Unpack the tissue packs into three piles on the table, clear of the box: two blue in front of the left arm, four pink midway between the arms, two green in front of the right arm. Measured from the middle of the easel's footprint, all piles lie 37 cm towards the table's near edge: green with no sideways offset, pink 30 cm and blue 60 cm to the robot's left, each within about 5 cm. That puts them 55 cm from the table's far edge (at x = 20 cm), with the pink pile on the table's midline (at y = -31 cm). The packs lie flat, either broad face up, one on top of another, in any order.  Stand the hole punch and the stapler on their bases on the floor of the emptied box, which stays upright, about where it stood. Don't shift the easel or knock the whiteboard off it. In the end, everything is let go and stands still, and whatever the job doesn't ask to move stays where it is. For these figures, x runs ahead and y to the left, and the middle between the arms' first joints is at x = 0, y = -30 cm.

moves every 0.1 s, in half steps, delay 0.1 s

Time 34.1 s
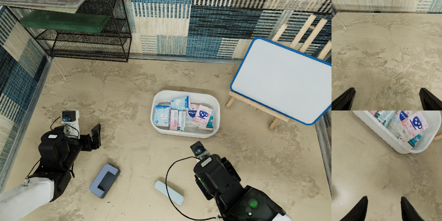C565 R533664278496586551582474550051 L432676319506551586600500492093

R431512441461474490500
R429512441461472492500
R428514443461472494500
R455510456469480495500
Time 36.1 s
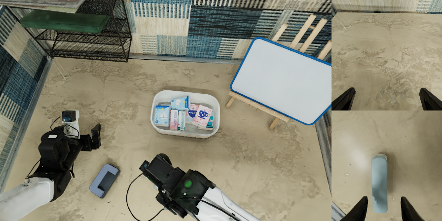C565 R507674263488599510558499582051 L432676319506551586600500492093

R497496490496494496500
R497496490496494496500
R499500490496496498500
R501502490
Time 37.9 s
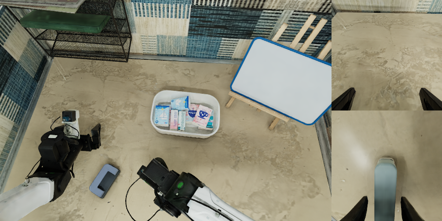C565 R506683261489599507555500584051 L432676319506551586600500492093

R500520502
R500522502
R502526502
R504528500
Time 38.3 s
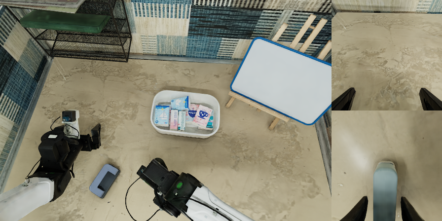C565 R505684262488599508555500583051 L432676319506551586600500492093

R504522500
R504514500
R504510500
R506510499
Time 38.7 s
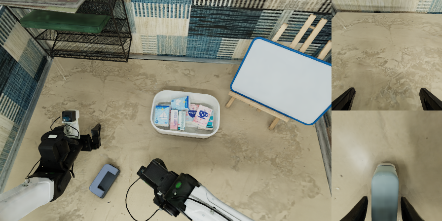C565 R505686262488599508555500584051 L432676319506551586600500492093

R506510499
R506510499
R506508499
R504504500
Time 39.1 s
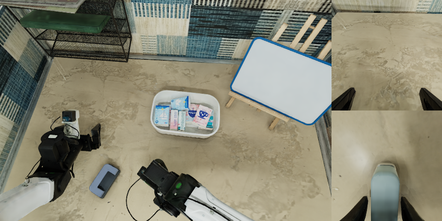C565 R505687261488599507555500584051 L432676319506551586600500492093

hold
hold
hold
hold
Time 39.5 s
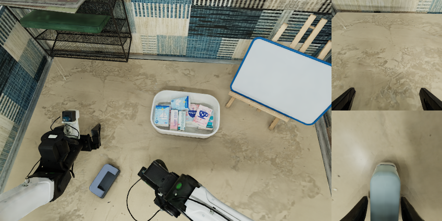C565 R505687261488599508555500583051 L432676319506551586600500492093

R500498502502500500460
R500500502502500500460
R502500502502500500468
R500500502500500500475
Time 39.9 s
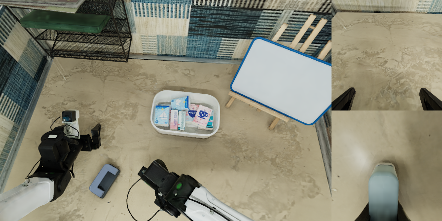C565 R505687261488599508556500583026 L432676319506551586600500492093

R500500500500500500475
R500500500500500500475
R504490504500502500490
R509482505500504500490
R513464507500508500490
R517448508500512500490
R534442521500528500490
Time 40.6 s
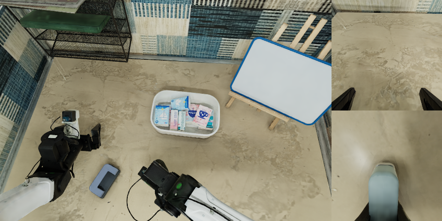C565 R507687261490599507557500582026 L432676319506551586600500492093

R544436534500540502490
R553442541502550504490
R557448542504554504490
R559456542504554502490
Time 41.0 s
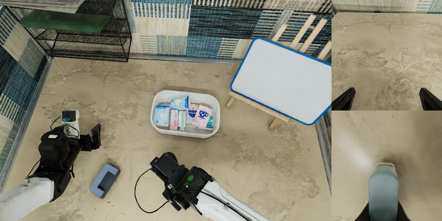C565 R515682266491599508574501568026 L432676319506551586600500492093

R562464538504554502490
R566470535502554500490
R568474533502554500490
R568476533502554500490
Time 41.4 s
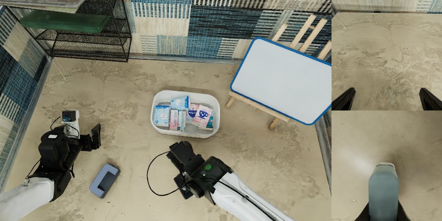C565 R524679272494599509589501545026 L432676319506551586600500492093

R570480533504554500490
R570482533504554500490
R570484533506554499490
R568486535506554499490
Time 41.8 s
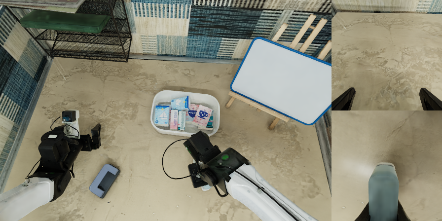C565 R535679277497599510598501518026 L432676319506551586600500492093

R566488535508556499490
R562494534508544499490
R553500531508532499490
R543502528508522501490
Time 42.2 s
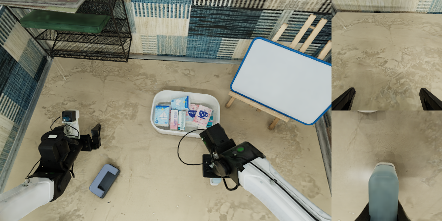C565 R545681281501599511600500494026 L432676319506551586600500492093

R527498523508514501490
R514504519508506499490
R503508514506502499490
R503512512
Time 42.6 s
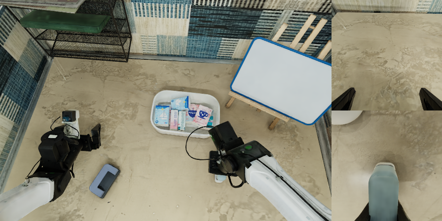C565 R548683283500599512599501489026 L432676319506551586600500492093

R503510510
R503512510
R503514510
R503512508
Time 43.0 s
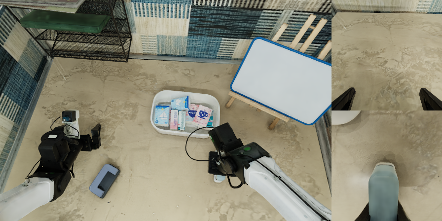C565 R548685283500599513599501489026 L432676319506551586600500492093

R503512508
R503510508
R503508510
R503504508
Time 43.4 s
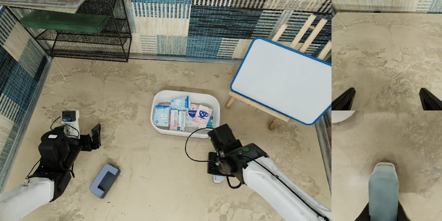C565 R548687283500599513599501489026 L432676319506551586600500492093

R505500508
R505500506
R505500506
R505500506
R505498506
R505498506
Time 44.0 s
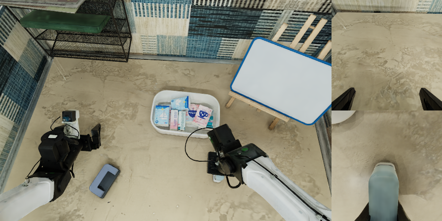C565 R548687284500599513599501489026 L432676319506551586600500492093

R503498506
R500498504
R500498504
R498498502
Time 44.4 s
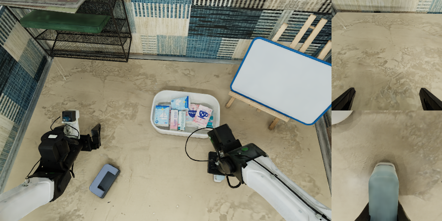C565 R549687284501599514599500488026 L432676319506551586600500492093

R498498502
R498496502
R498496502
R498498502
R498498502
R498496502
R498498502
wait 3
R500500500500500500519
R500500500500500500519
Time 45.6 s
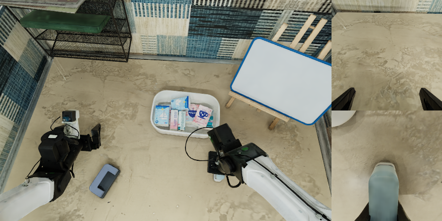C565 R548687284501599514599500488027 L432676319506551586600500492093

R500500500500500500516
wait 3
R502488498
R502476498
R502454498
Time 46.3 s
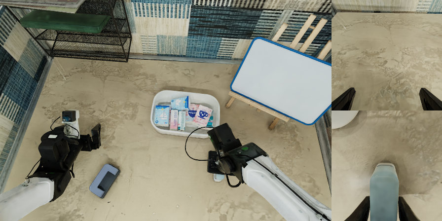C565 R548686285501599514599501488043 L432676319506551586600500492093

R502438496
R502420498500494500500
R502408500500486500500
R499418510498472500513
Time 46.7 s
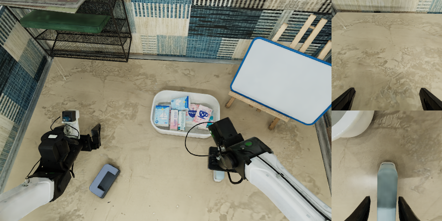C565 R548678286501599515599501489043 L432676319506551586600500492093

R498434518496460498513
R494454523494450497516
R489472527490444497510
R485488530488440497514
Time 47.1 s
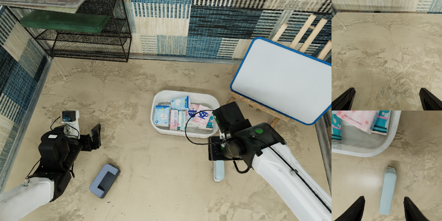C565 R546666294499598518600500509064 L432676319506551586600500492093

R485492534488440497510
R484492536490440499514
R482492538492440501510
R482496538492440501514
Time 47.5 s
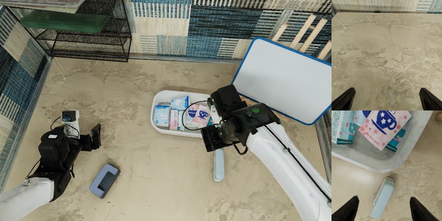C565 R544664303497599515594498535082 L432676319506551586600500492093

R482498538492438501509
R480502540494438501506
R480506538494438501500
R480510538492440503500
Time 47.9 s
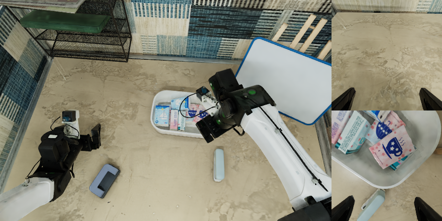C565 R542663313494599515581496559092 L432676319506551586600500492093

R480512536492440503500
R486512518492456503500
R487516509492458503500
R486518505492462503500
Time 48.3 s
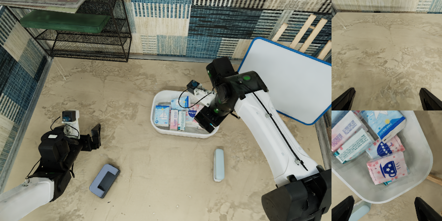C565 R540664320492599513565495576092 L432676319506551586600500492093

R483518514494464505500
R489518507492472505500
R490518501492476505500
R490516499492478505500
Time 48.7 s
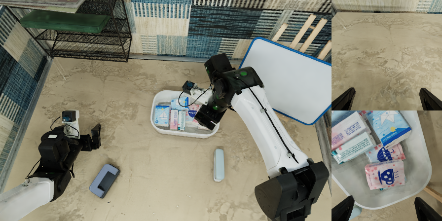C565 R539666324490599513554495584092 L432676319506551586600500492093

R488516501493478507500
R488518503493480507500
R488520501492480505500
R490520501492480505500
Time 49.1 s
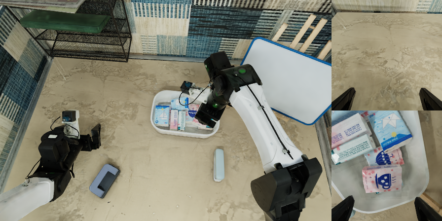C565 R538667327489599512547494588092 L432676319506551586600500492093

R489516495492484505500
R491512491492488505500
R493510487492494505500
R493508489493496507500
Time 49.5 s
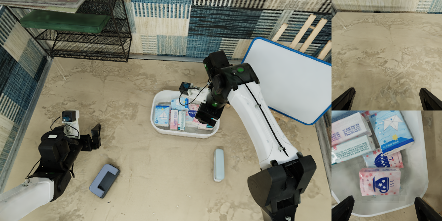C565 R538668328489599512542494590092 L432676319506551586600500492093

R493508489493496507500
R493508489493496507500
R495508490492498505500
R495508492494498503500
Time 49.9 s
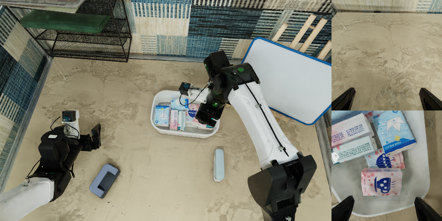C565 R538668327487599510541496591092 L432676319506551586600500492093

R497506494
hold
hold
hold
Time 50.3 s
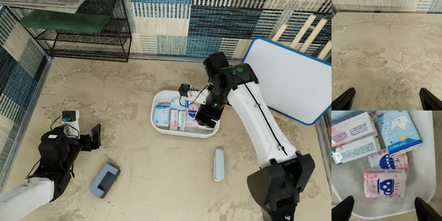C565 R537669326486599508541499591092 L432676319506551586600500492093

hold
R500514502500502500500
R500528502498504498500
R500530502
R500532504498504498500
R499536506
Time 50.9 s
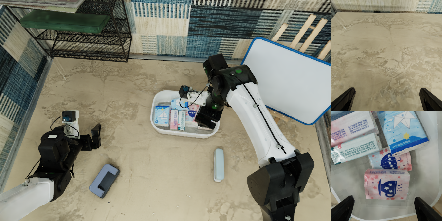C565 R537671325486599506541500591092 L432676319506551586600500492093

R498540504496502498500
R498540504
R498530504
R498524504
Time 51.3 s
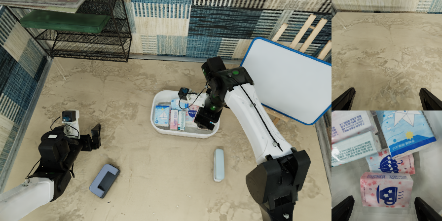C565 R537675326487599505541501591092 L432676319506551586600500492093

R498524502
R498528500
R498526502
R496514504
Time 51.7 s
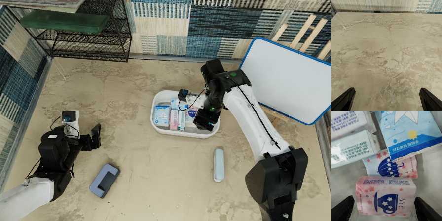C565 R537678326487599504541502591092 L432676319506551586600500492093

R496508504
R498506504
R500508502
R500508500
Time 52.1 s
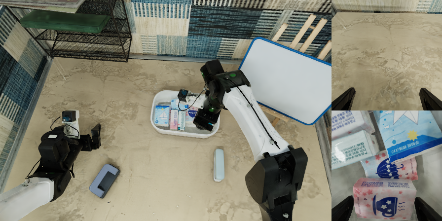C565 R537679326487599505541501591092 L432676319506551586600500492093

R498508500
R498504500
hold
hold
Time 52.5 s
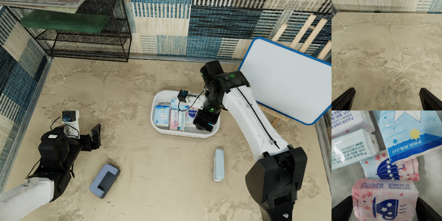C565 R537680326487599504541501591092 L432676319506551586600500492093

hold
hold
hold
R502500500500500498460
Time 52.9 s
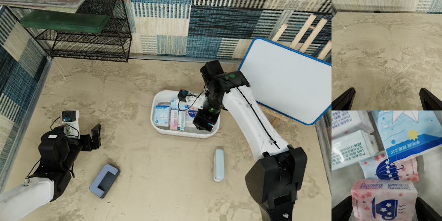C565 R537680326487599505542501591092 L432676319506551586600500492093

R502500500500500498460
R502500500500500498460
R502500502500500498460
R502500502502500498460
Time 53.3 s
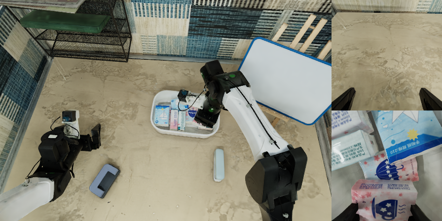C565 R537680326487599505542501591064 L432676319506551586600500492093

R500500504502500500460
R502488500
R502478496
R499456492
R499436488
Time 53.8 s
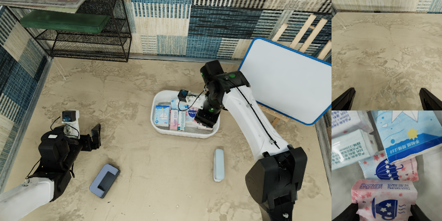C565 R537680326487599505542501591064 L432676319506551586600500492093

R496414478502494500490
R492408465500488498490
R482416444498474496490
R470426427498460496490
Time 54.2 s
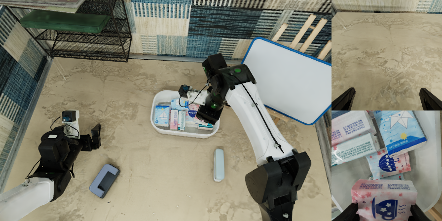C565 R537671326487599506541500591064 L432676319506551586600500492093

R461440412498448496490
R458444406502444498490
R460452410504442500490
R461460420508442501490
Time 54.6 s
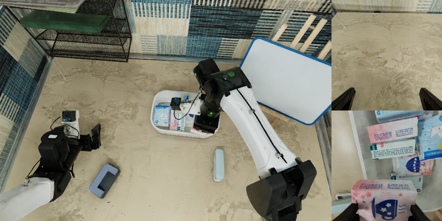C565 R531665311490599498518504598064 L432676319506551586600500492093

R458468428510442501490
R458476428508442503490
R456482428508442503490
R458486428509442505490
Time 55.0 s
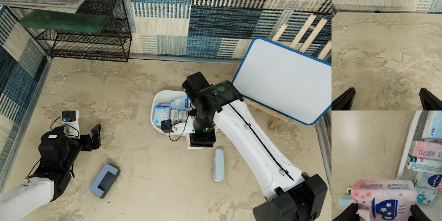C565 R526665300491600496495504600064 L432676319506551586600500492093

R458488428509442505490
R458490430509442505490
R458494430509442507490
R460500430507442507490
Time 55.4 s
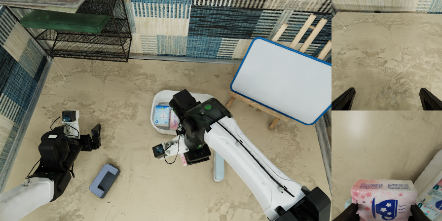C565 R519667287493599493465504594064 L432676319506551586600500492093

R462504430507442507490
R461506432505442508490
R461514434505442510490
R463518436505442510490
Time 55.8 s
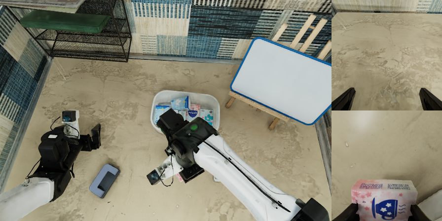C565 R514672277494599491441504581064 L432676319506551586600500492093

R465526437503444512490
R466528443503446512490
R472512461503458512490
R472510467503472512490
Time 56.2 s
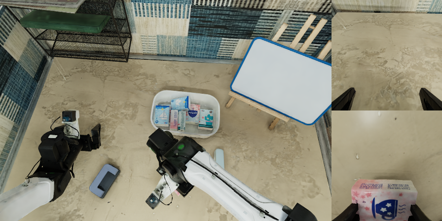C565 R510679268496599489424504565064 L432676319506551586600500492093

R475510468503482512490
R480516464501486510490
R483508468499490508490
R484502480501492510490
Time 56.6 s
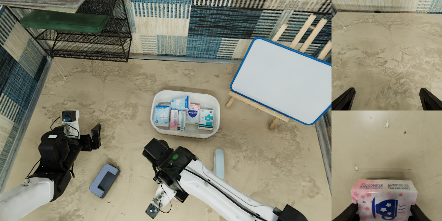C565 R508684264496599490420503560064 L432676319506551586600500492093

R486502485501494510490
R492506485499494506490
R492504485499494506490
R492504485499496506490
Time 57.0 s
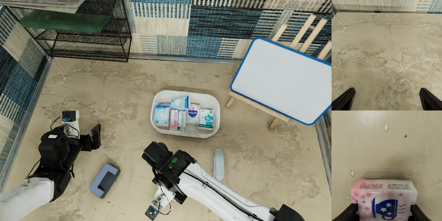C565 R507686265494599491420500560063 L432676319506551586600500492093

R494510483496494504490
R496512482496494504490
R494508483496494504490
R496506482496494502490
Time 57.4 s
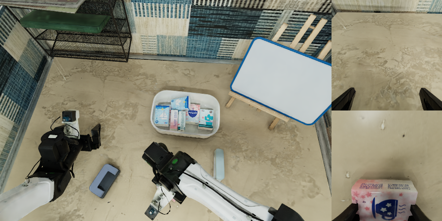C565 R507687265493599492420499560063 L432676319506551586600500492093

R496502482494494503490
R496502480494494503490
R496502480494494503490
R496502480494494503490
R498502482496496500490
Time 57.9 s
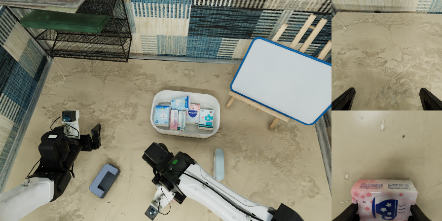C565 R507687265492599492420498559063 L432676319506551586600500492093

R501500486
R501500490
R503498494
R504498496
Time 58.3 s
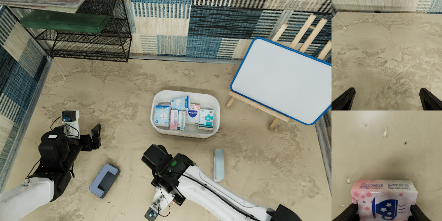C565 R506688263492599491419499558063 L432676319506551586600500492093

R504498496
R504498498
R504498498
hold
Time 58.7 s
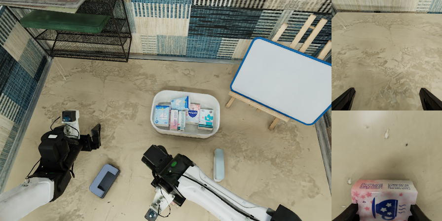C565 R506688263492599490419499558063 L432676319506551586600500492093

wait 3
R502498502500500500530
R502498502500500500530
R502498502500500500525
R498496504
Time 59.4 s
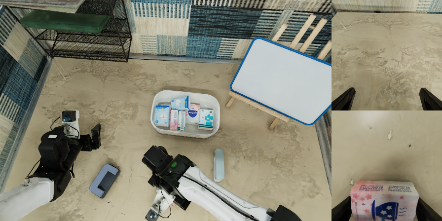C565 R507688262493599489419500558091 L432676319506551586600500492093

R497496506
R497496506
R497484506 L520490502493510511500
R497472506 L543482506484518520500
R497450506 L557470510479526528500
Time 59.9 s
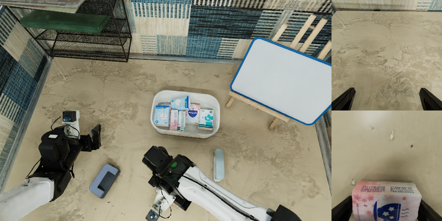C565 R507688262493599489418501558091 L433677319507554584600502491093

R493430509 L566458511479530532500
R510428517507516505500 L559468504476532535500
R529436523507532507500 L556482494470532535500
R547452529507546507500 L553488490468536536500
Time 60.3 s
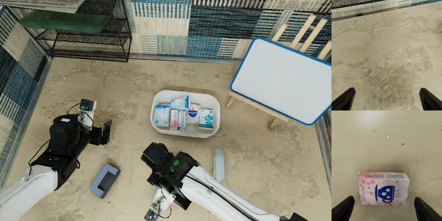C565 R507679263491599491419498559091 L445669323513561578596513475093

R558466534505554508500 L555492490468536536500
R560478534505556510500 L557502490467540534500
R554480537505556512500 L559510486465540534500
R549480541508556515500 L559510486467542532495
